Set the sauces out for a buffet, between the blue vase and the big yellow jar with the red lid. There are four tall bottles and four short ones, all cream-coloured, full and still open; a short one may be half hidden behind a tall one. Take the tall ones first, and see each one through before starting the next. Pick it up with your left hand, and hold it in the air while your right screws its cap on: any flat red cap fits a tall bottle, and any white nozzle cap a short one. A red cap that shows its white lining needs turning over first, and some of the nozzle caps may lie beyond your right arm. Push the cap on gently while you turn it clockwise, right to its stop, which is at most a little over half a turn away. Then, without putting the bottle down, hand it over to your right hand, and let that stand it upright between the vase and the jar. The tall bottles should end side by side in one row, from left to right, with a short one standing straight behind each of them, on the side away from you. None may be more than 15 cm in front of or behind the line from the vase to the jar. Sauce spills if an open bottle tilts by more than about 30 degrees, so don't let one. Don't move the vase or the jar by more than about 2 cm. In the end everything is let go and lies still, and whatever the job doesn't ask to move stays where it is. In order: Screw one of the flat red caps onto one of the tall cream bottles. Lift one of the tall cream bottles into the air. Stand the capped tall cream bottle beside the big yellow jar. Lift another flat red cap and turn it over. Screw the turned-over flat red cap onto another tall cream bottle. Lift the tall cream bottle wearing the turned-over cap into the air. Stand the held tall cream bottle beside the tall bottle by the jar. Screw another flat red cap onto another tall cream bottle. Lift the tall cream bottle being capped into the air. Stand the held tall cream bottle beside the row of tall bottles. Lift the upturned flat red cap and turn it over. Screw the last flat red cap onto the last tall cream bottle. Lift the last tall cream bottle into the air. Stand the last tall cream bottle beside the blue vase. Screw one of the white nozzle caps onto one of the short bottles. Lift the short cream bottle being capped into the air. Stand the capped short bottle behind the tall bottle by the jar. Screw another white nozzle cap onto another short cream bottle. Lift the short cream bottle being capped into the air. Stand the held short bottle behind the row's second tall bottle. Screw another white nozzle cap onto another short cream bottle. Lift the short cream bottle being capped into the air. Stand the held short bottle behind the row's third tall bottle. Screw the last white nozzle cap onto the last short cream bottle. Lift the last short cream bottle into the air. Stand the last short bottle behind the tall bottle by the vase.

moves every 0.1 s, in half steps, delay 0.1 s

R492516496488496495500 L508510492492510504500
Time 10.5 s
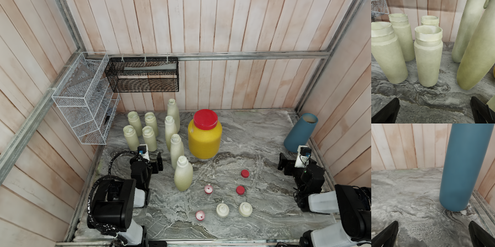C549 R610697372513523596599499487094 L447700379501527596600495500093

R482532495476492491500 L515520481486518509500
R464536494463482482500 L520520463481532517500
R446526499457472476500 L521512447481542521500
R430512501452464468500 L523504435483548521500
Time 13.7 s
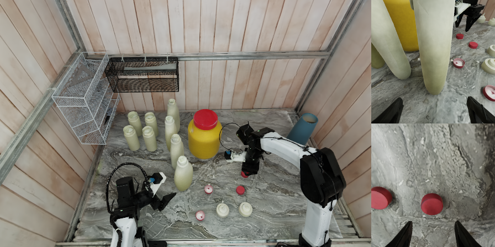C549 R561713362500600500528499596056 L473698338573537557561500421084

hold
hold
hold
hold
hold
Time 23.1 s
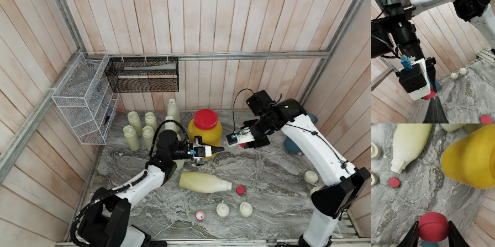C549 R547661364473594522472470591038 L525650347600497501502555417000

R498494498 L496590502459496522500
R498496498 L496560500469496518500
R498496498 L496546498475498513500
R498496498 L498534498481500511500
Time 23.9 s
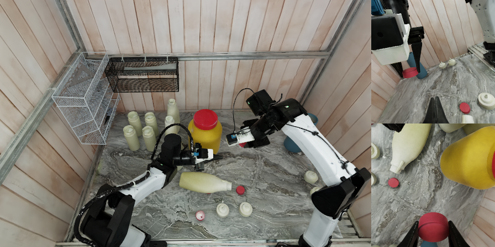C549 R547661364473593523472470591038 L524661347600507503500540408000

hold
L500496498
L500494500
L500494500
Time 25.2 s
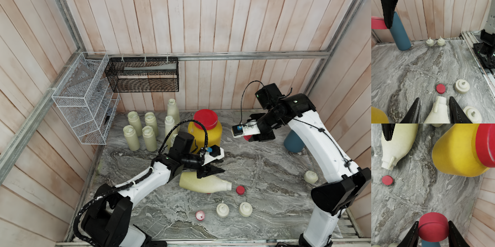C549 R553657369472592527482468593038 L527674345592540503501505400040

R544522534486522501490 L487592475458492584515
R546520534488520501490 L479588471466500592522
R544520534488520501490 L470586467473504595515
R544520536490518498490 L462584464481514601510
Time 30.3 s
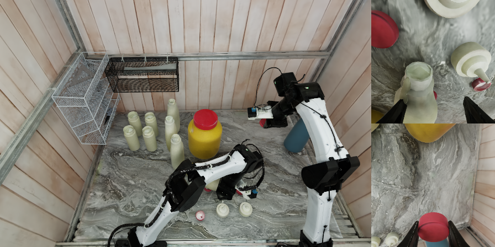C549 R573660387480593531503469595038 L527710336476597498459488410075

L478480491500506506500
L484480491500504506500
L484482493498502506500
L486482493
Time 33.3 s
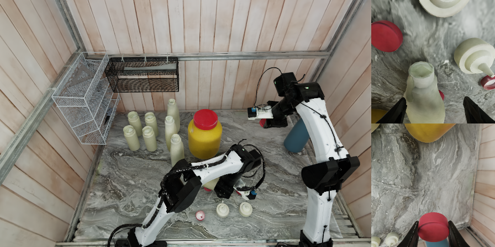C549 R573660387480593531503469595038 L529710339486599502447494415075

L523534517501512470500
L520546507499508480500
L516538501497504486500
L514530501497502488500
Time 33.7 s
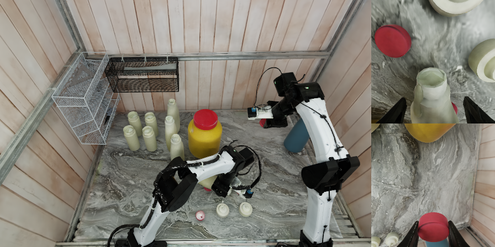C549 R573660387480593531503469595038 L530716341497600502443500418075

L510524498498502492500
L504522494496500496500
L502518494
L500516494
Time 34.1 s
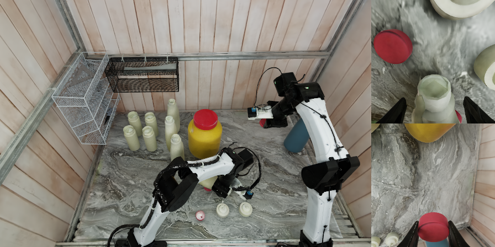C549 R573660387480593531503469595038 L531718342499600503442502419075

L498514494
L498516492494500498500
L498514492494500498500
L498514492494500498500
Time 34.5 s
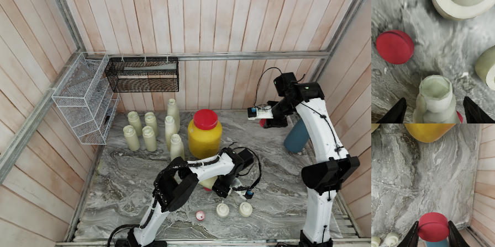C549 R573660387480593531503469595038 L531718342499600503442502419075

L498512494
L500508498
L500504498
hold
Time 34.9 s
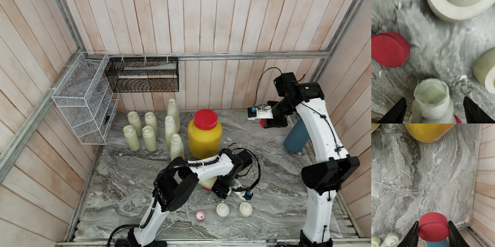C549 R573660387480593531503469595038 L531719341500600501442501419075

hold
hold
L498502500500500502460
L498502500500500502460
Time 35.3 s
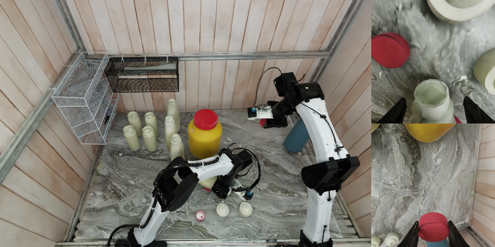C549 R573660387480593531503469595038 L531719341501600501442501419066

L498502500500500502460
L500502498500500500460
L500500498500500500460
L500500498500500500460
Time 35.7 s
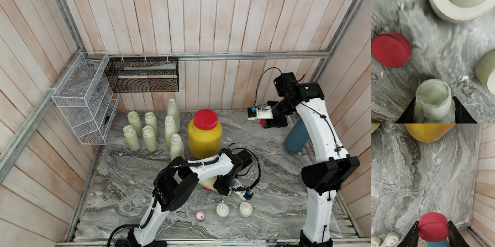C549 R573660387480593531503469595038 L531719341501600501442502419045

L500500498500498502460
L502468500502500496490
L502436504504500492490
L498418498502502492490
L498400490500504492490
L497384480500508490490
L497372476500508490490
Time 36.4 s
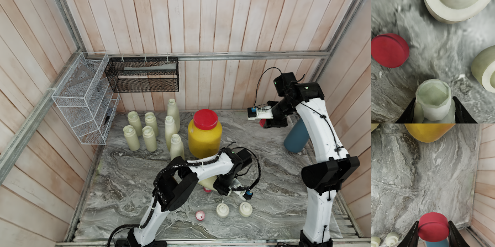C549 R573660387480593531503469595038 L530718340501600498441499419045

L499364470501512486490
L502360466501514484490
L508362460501514480490
L512366455499514478490
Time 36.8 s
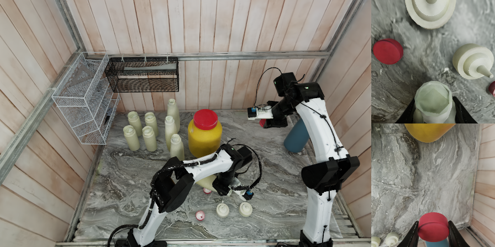C549 R573660387480593531503469595038 L529710336501600492437495423045

L508366466499510478490
L503366480499506478490
L492370504501500480490
L483376523503494480490
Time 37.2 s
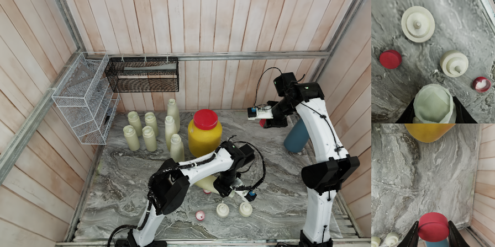C549 R573660387480593531503469595038 L531703332504599487434493425044

L481386531507492480490
L480398535511492481490
L483408527513496485490
L489414519513498487490
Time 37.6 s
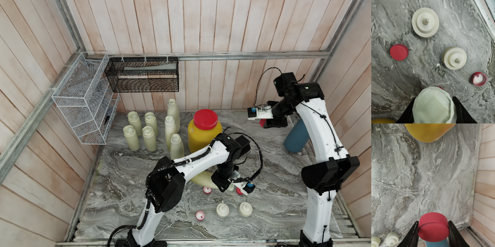C549 R573660387480593531503469595038 L529698335509598484437493423044

L493418512513500487490
L494422508513500487490
L496424508513500487490
L496424508513500487490
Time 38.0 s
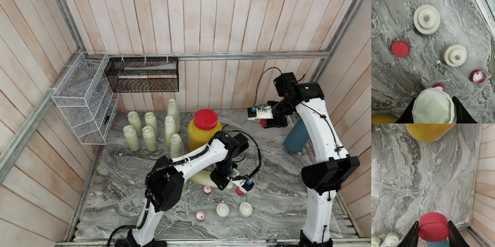C549 R573660387480593531503469595038 L528697336509598484437493422044

L496424508513500487490
L498428506513500487490
L500438502513500487490
L502456502510502492490
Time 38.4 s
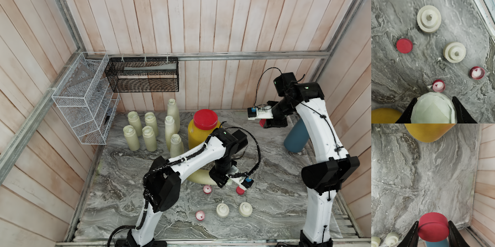C549 R573660387480593531503469595038 L527690338512598488438498421044

L504478502506502494490
L506498504
L506508504
L506510504
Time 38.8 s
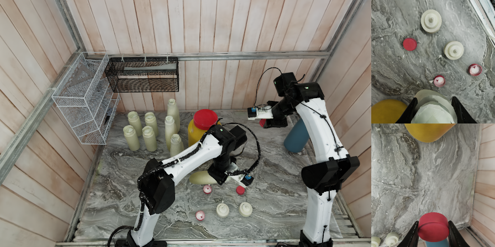C549 R573660387480593531503469595038 L527686338514598489438501422044

L506510502
L506506504498498494490
L508502508493496486490
L503492518489490479490
L503484524484486469490
L498476534480482461490
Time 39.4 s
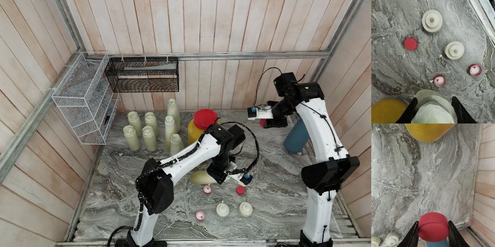C549 R573660387480593531503469595038 L526685339519597488441502419044

L494474536480480459490
L492476536480480457490
L492476534482482455490
L489476531482482453490
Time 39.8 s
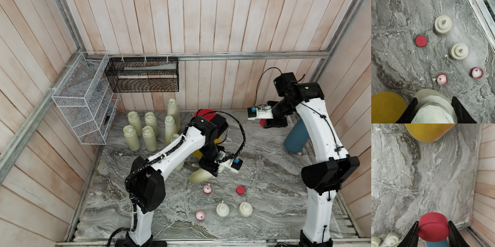C549 R573660387480593531503469595038 L521681345534593485451504413044

L487476531482482451490
L485476529484482449490
L483476527484482449490
L481480521486482451490
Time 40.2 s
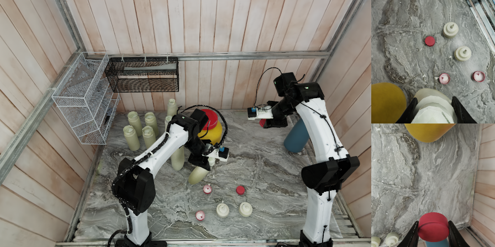C549 R573660387480593531503469595038 L514679350551585485463506407044

L481482519486484451490
L484488511486486457490
L488492507484488463490
L500496502487494471490
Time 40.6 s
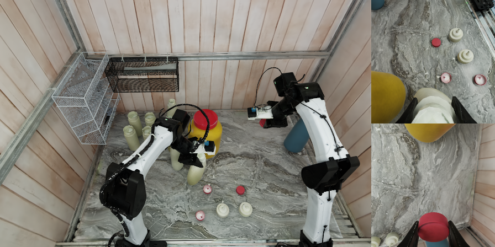C549 R573660387480593531503469595038 L506678353565575489476507403044

L506496500489496477490
L510500498489500483490
L512502495489500484490
L510504498489500486490
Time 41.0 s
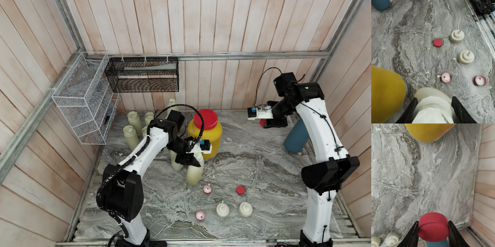C549 R573660387480593531503469595038 L505677354566574490478507403044

L506506496490500490490
L504508496490498492490
L502512496492498494490
L502510496490498494490
L502510496490498492490
L504510498490498492490
L504510496490498492490
L504510496490498492490
L504510496490498492490
L506510498490500492490
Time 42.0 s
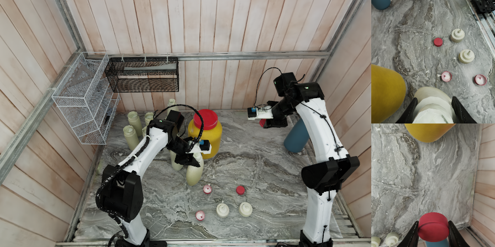C549 R573660387480593531503469595038 L504678354566574491479507403044

L508510496490500494490
L510510496492502494490
L510510496492502494490
L508510496492502496490
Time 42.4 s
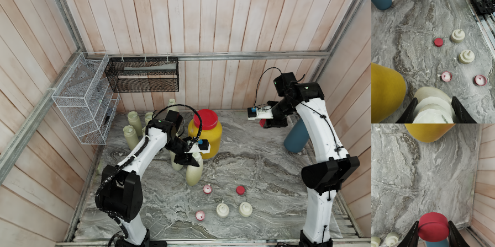C549 R573660387480593531503469595038 L504677354567573491480506402044

L508510496494502498490
L508510496494502498490
L508510496494502498490
L506510496
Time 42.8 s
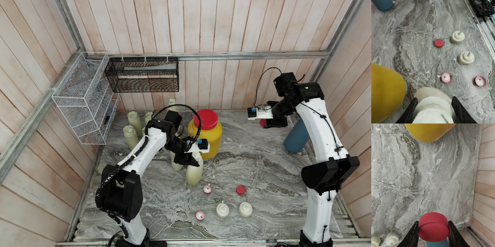C549 R573660387480593531503469595038 L504677354569572490480506402044

L504510498
L500510498
L498510498
L496510498
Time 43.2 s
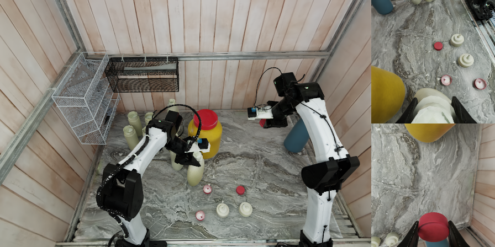C549 R573660387480593531503469595038 L505677354570570489479505402044

L496510498498500506490
L496510498498500506540
L496510498498500506540
L494510498498498506540
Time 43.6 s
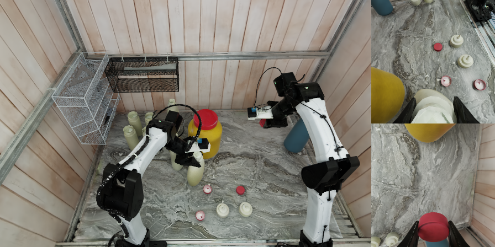C549 R573660387480593531503469595038 L506678353570570486478503403080

L488502507502496506510
L486496509506496504505
L488496507506496504500
L490496506506498504500
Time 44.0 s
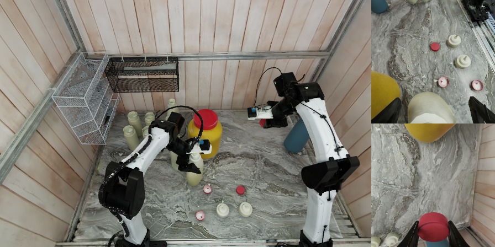C549 R573660387480593531503469595038 L506679353569570485478502403089

L492496504506498504500
L488486497502500502500
L483476489500502502500
L475452485498504502500
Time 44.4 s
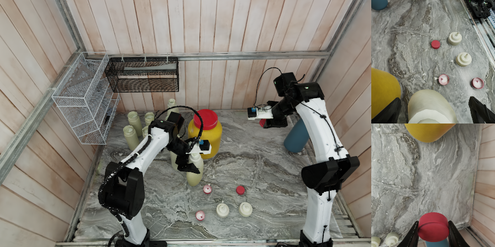C549 R573660387480593531503469595038 L505679353568572486479501402089

L471428485498508500500
L470406507508502496500
L469402524514496493500
L453414518524474491500
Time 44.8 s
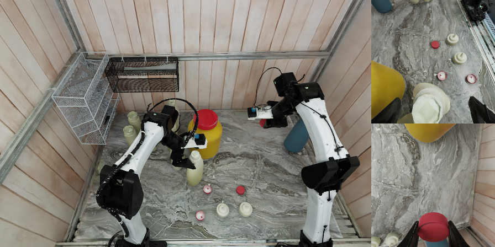C549 R573660387480593531503469595038 L500669354568572488480503402089

L438422511533456486500
L436448493537440486500
L442466495541432488500
L462502504533430486500
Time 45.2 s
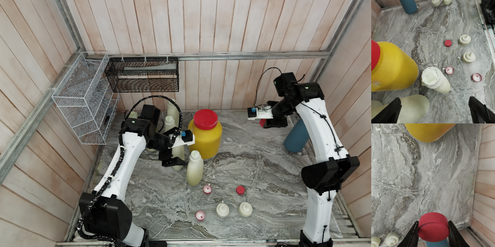C549 R573660387480593531503469595038 L490660351571569514503518402089

L475528515527430483500
L487544521521434473500
L495546520520438465500
L499540520522442455495
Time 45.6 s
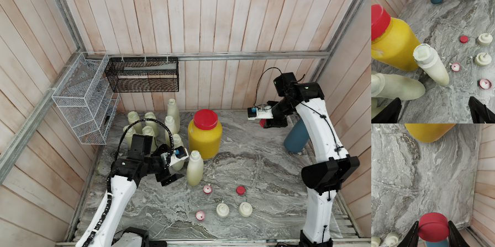C549 R573660387480593531503469595038 L484672344564563544538523411089

L503536520524446449495
L507530522525452441495
L513524523525456437500
L517520523523464439500
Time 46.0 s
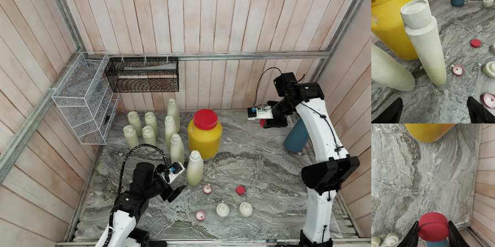C549 R573660387480593531503469595038 L484689340563549561563514423084

L521516519519472445500
L519500523518480457500
L519486525518486467500
L517468529519490477500
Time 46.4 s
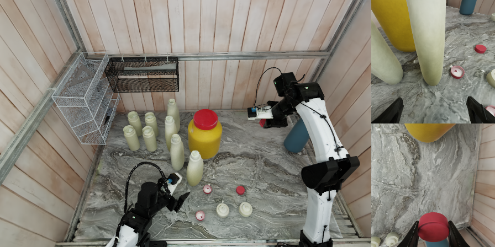C549 R573660387480593531503469595038 L486702339564540566572501430084

L515466525517494483500
L511460521517496487500
L509460518517498489500
L509464514516498491500
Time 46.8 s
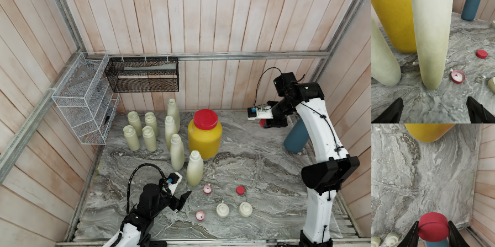C549 R573660387480593531503469595038 L487702340564537567573498432084

L509468512516500493500
L507470512514500495500
L507472512514500495500
L506474510512500495500
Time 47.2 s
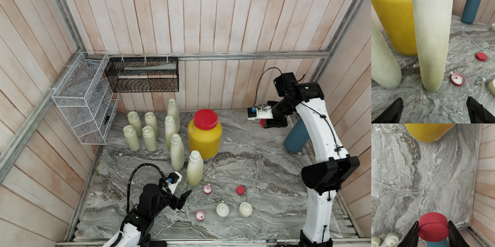C549 R573660387480593531503469595038 L487701340564535568573499432084

L504478508510500496500
L502482506508500498500
L502488504
L500494502
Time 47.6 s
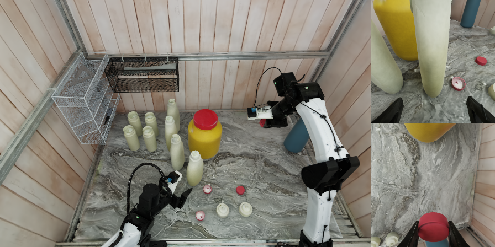C549 R573660387480593531503469595038 L488698341565531570573500432084

L500496502
hold
hold
L504482510508500496500
L511466517516500491500
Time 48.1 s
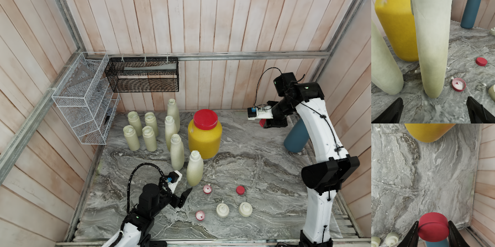C549 R573660387480593531503469595038 L488698342565530570573501432084

L517458527519500487500
L524456533523500485500
L528464535521500485500
L530468537521500483500
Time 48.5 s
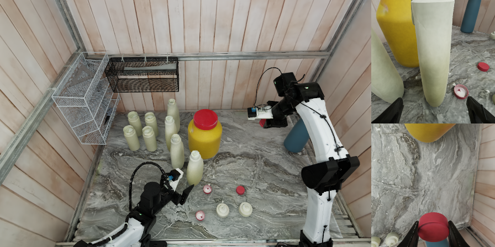C549 R573660387480593531503469595038 L491697345566526571573502431084

L530468539523500481500
L532462541525500479500
L536458542525500479500
L540454548525500479500
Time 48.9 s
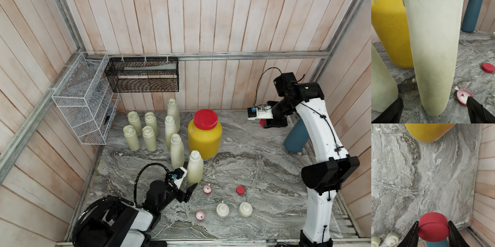C549 R573660387480593531503469595038 L494702349567525570572501431084

L540458546523498479500
L536470540519498483500
L525478529513498487500
L517482521510498490500
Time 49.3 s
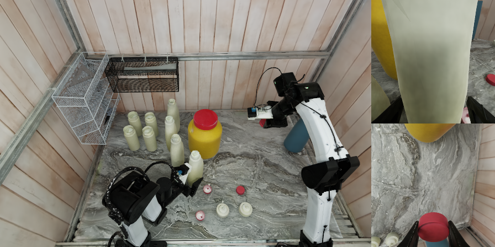C549 R573660387480593531503469595038 L500701355568516571572501431084

L509484514508500492500
L506490508504500494500
L504490504
L502486504504500494500
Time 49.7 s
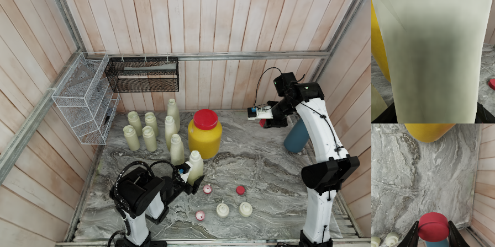C549 R573660387480593531503469595038 L502700357568513572572501431084

L502488504
L502488504
L502488504
L502488502
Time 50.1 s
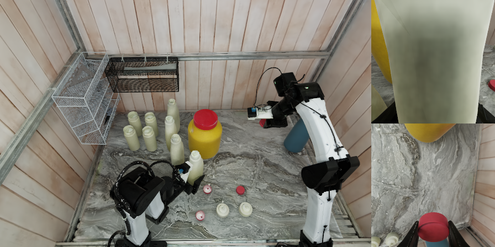C549 R573660387480593531503469595038 L502700357568513572573501431084

L502490502
L502490502
L502488502
L502486500
